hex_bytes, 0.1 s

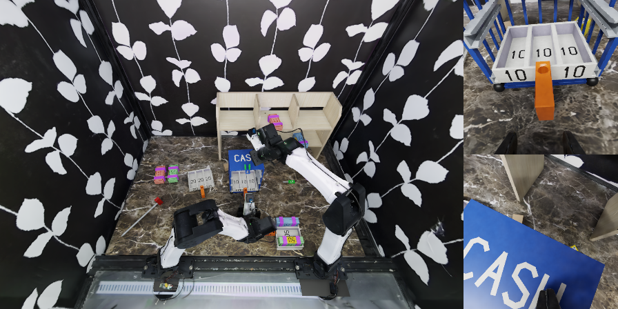R 108 662 542, -31 80 52, 86 0 51, 2. L 73 845 390, -7 43 90, 100 7 4, 41. Camera 883, 1 77 64, 100 -1 0

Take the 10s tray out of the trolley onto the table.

801807801800800800FA28007FC80180D8028008FE
